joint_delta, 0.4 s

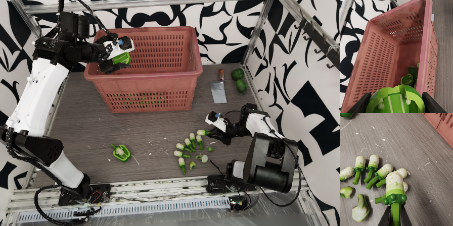R joints -19 69 34 -53 -48 -82, 198 -242 95, 26 69 -67, 91 -42 -7, 11. L joints -20 96 119 -59 21 62, 377 89 402, 54 -62 -57, -80 -16 -58, 66. Camera -186 -45 841, 57 -3 -82, -7 -100 -2

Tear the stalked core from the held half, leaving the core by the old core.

R414540466511530357489 L548589508578588468497
